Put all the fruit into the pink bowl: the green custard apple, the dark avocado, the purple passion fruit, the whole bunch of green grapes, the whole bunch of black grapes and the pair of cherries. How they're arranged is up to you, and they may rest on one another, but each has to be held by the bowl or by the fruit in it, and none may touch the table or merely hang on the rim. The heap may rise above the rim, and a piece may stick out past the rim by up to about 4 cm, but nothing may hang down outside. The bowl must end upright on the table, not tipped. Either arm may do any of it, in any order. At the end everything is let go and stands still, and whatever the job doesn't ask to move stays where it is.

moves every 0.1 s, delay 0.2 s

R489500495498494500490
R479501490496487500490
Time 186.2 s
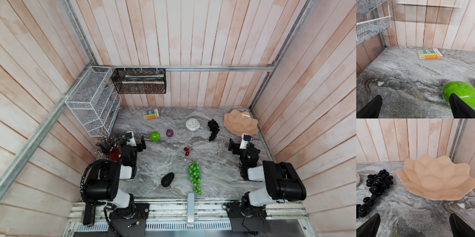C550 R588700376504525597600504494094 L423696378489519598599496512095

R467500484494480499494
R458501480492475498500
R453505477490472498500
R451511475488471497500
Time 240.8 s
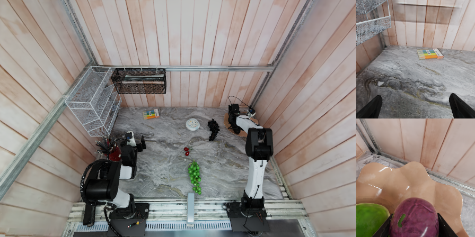C550 R615706411574560531540497409054 L423696378489519598599496512095

R504504497502505497500
R504502497502504497500
R504504497502504497500
R504507496501503497500
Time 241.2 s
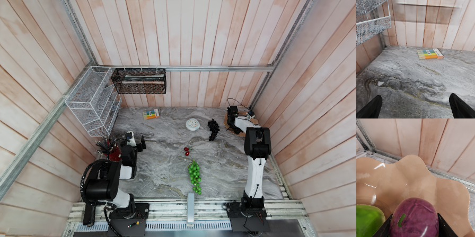C550 R615711411575560528537497407054 L423696378489519598599496512095

R504509495500503497500
R503508494500503497514
R503507492499503496513
R503506491498503497508
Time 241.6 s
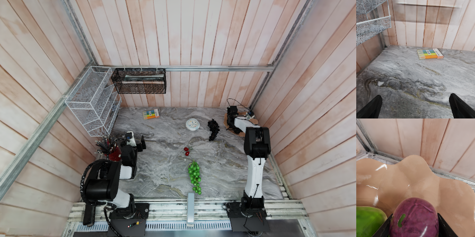C550 R615711413575559530537500407055 L423696378489519598599496512095

R503506491498503497500
R503506491498503497500
R503506491498503497500
R503505492498502497500
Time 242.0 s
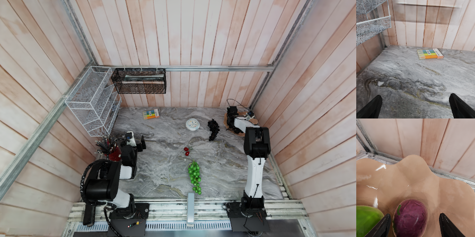C550 R615712413575559529536500407066 L423696378489519598599496512095

R502503494
R501503495
R501503496
R500504496497500500500
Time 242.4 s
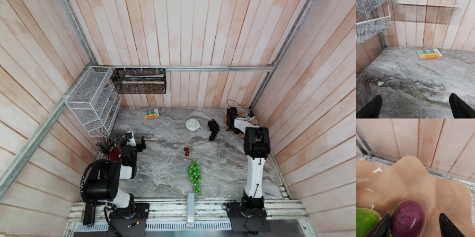C550 R616712412578556528534500406066 L423696378489519598599496512095

R499504496497500501500
R499504496497500501500
R500503497497500501500
R500503498
R499503498
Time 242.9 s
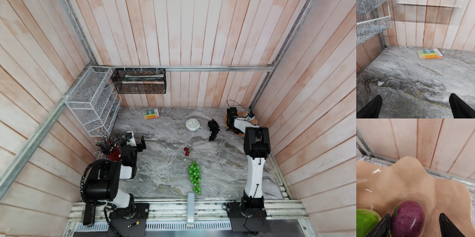C550 R616712411578556528533500406066 L423696378489519598599496512095

R499502499
R499502499
R499502499
R499502500
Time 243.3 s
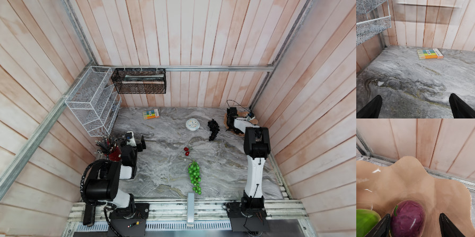C550 R616712411578556527533500406066 L423696378489519598599496512095

R499502501
R499502501
R499502501
R499503501
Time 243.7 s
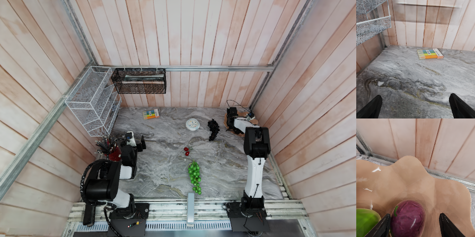C550 R616712410578557527533499406066 L423696378489519598599496512095

R499502501
R499502501
R500502501
R500491501
R499480502500498500500
R497467502500495501500
R497454502501491501500
R492446500502485503514
R487440499504479504514
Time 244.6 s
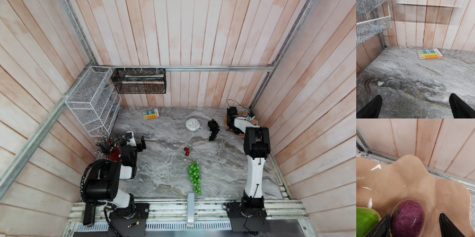C550 R616712410576559526537493407066 L423696378489519598599496512095

R479439500508475504509
R474441504511474505500
R470450506511473505500
R467457507511473505500
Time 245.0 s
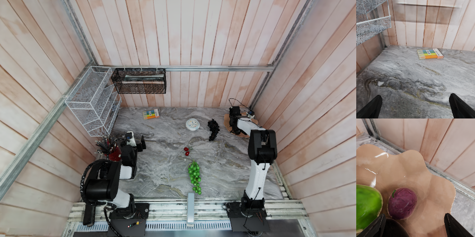C550 R611706405567567533554488416080 L423696378489519598599496512095

R463463506511472505500
R461465506512471505500
R461463507513471505500
R462461508513472505500
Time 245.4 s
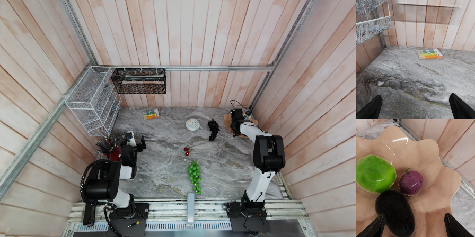C550 R602705400551573545574489434080 L423696378489519598599496512095

R461460509513472505500
R461460508513472505500
R461462505512472504500
R461463504511472504500
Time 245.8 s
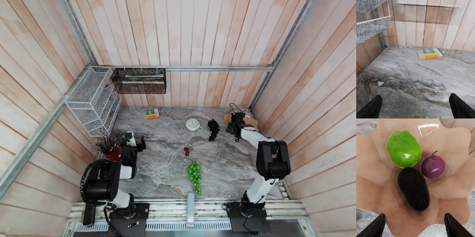C550 R590706396530579554591493460080 L423696378489519598599496512095

R460463504511471504500
R459464503511471504500
R460466500509471504500
R459468499509471503500
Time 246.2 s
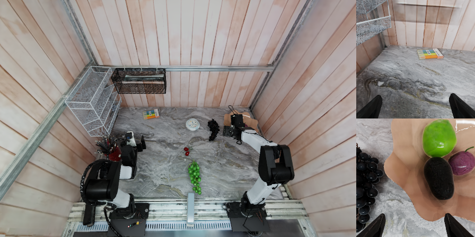C550 R581706393513582556598497482080 L423696378489519598599496512095

R460469498508471503500
R460469496508471503500
R460470495507471502500
R460469495508471502500
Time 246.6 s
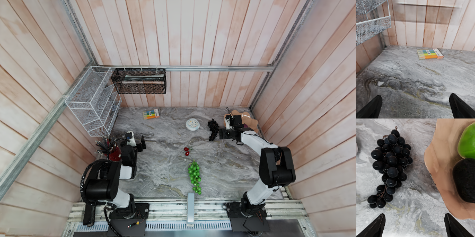C550 R569706389493585553599500513080 L423696378489519598599496512095

R459467496508471502500
R459465498509471503500
R460464500509471503500
R460466501509471502500
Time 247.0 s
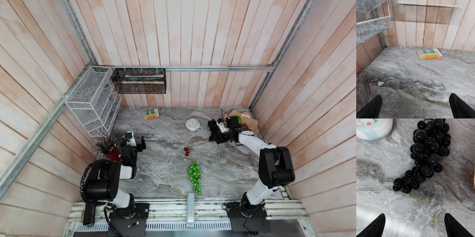C550 R559708383478588542592503540080 L423696378489519598599496512095

R460471500508471502500
R459476498507471501500
R460479496506471501500
R460479495506471501500
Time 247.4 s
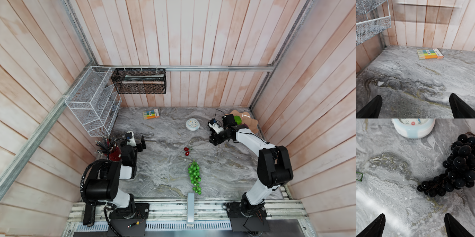C550 R548705379467589533577505564080 L423696378489519598599496512095

R461478496506471501500
R461478496506471501500
R461479495506471501500
R461480493506472501500
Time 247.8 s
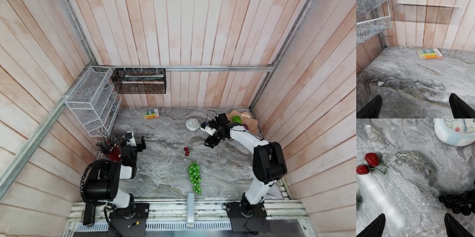C550 R539706375462590521559506581080 L423696378489519598599496512095

R461481492506472501500
R461481492506472501500
R462481493506472501500
R463481493506472502500
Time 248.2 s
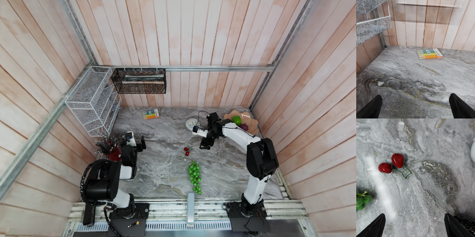C550 R529706371461592507534507594080 L423696378489519598599496512095

R473481496506480503500
R476482497506482503500
R478482498506484503500
R475482500507484503500
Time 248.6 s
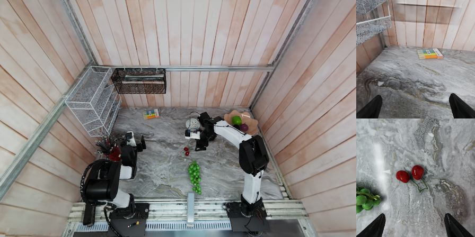C550 R520707367463593496508508599080 L423696378489519598599496512095

R477482500506487504500
R481482500506489504500
R484482502506491504500
R483482503506492504500
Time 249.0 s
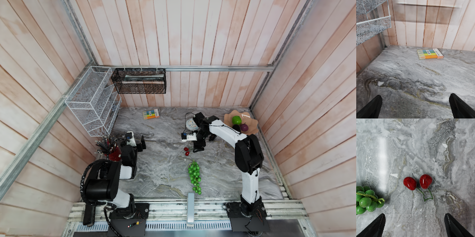C550 R515707365465593491495508600080 L423696378489519598599496512095

R482482503507492504500
R482483503507492504500
R484483504506493504500
R488483506506495504500
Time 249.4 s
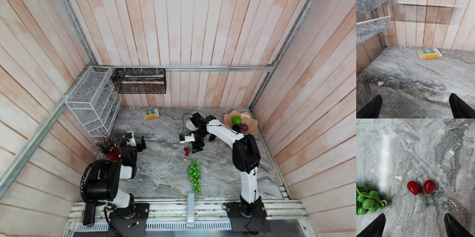C550 R513707363467594488487508599080 L423696378489519598599496512095

R490483508506497504500
R492483507507499505500
R491482508507499505500
R491482508507499505500
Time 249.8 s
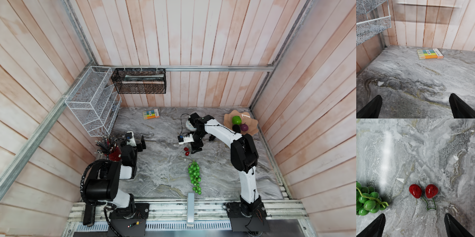C550 R511707362468594486482509598080 L423696378489519598599496512095

R491482508507499505500
R492483508507500505500
R493484507506500504500
R495485505505500504500
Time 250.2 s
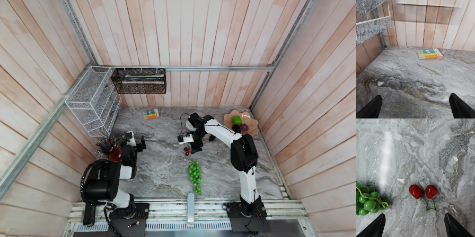C550 R511707363468594486482508598080 L423696378489519598599496512095

R497487504504500503500
R499490502502500502500
R499495501
hold
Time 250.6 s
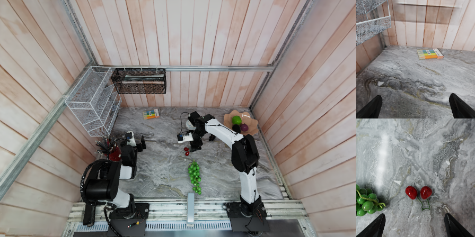C550 R509703364465593491481502598080 L423696378489519598599496512095

R501503498
R501504497
R501504498
R501503498
R501503498
R501503499
R501503499
R501503499
R501503499
R501503500
R501503500
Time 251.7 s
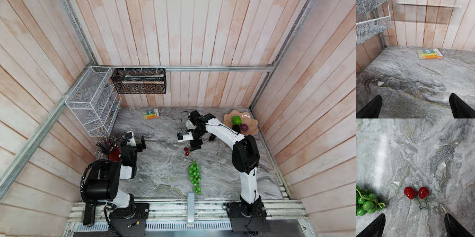C550 R509702365464593491481502598080 L423696378489519598599496512095

R501503500
R499513501
R498523502
R496535502
R494542502
R494535503500501500500
R493529503
R491524503
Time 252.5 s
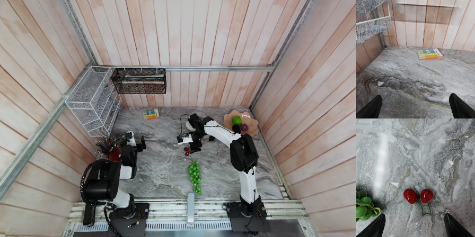C550 R509710364465593489481504598080 L423696378489519598599496512095

R491523502
R492524501
R495519500
R496517500
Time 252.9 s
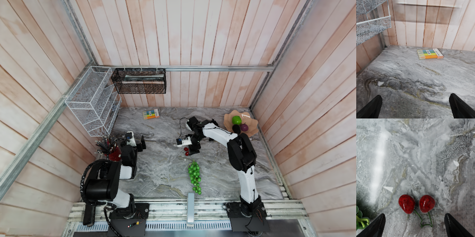C550 R508716364464593490480502598080 L423696378489519598599496512095

R496515500
R496516499
R496518499
R497517498
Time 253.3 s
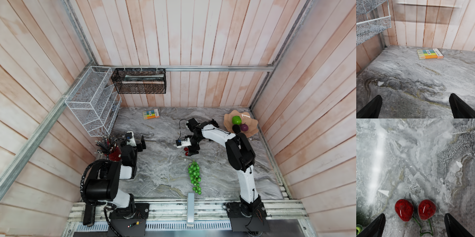C550 R507719365464593491480502598080 L423696378489519598599496512095

R497515498
R498512498
R498511498499502499495
R498511497499502499495
